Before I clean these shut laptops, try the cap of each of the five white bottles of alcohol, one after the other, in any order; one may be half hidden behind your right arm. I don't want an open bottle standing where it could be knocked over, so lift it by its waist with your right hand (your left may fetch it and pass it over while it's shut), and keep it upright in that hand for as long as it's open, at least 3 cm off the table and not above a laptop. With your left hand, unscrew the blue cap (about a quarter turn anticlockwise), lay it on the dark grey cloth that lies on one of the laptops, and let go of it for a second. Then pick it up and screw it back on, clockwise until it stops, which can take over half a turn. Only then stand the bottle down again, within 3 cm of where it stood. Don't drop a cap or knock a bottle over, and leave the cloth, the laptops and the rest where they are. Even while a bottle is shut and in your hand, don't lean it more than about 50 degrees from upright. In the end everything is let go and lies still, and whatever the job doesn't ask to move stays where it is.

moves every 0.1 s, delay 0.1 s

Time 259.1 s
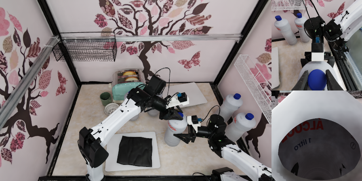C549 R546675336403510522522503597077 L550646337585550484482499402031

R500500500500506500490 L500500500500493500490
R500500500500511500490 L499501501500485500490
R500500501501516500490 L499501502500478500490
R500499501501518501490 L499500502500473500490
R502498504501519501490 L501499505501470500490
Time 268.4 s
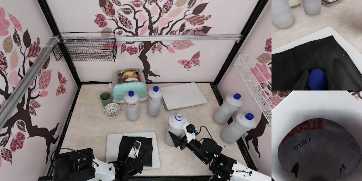C549 R546676337441511580581500559077 L499721326534551579591503459031

L497499503
L497499503
L497499503
L497499503
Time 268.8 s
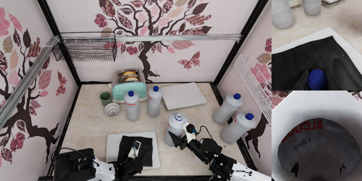C549 R546676337441511580581500559077 L499721326535550579591502459031

L498500502
L498500502
hold
hold
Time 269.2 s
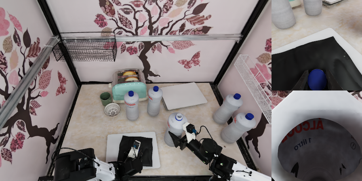C549 R546676337441511580581500559077 L499721327534550580592502460031

hold
hold
hold
L500500500500500500520
L500500500500500500520
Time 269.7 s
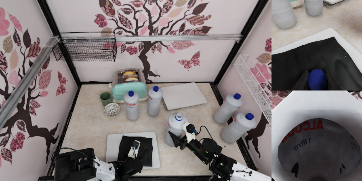C549 R546676337441511580581500559077 L499721327534550580592502460032

L500500500500500500518
hold
hold
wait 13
L500500499500500500460
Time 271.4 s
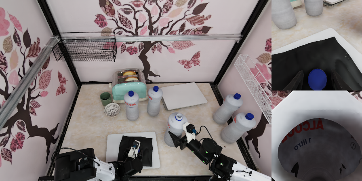C549 R546676337441511580581500559077 L499721327534550580592502460050

L500500499500500500460
L501500500500500500469
L500500500500500500470
L500500500500500500470
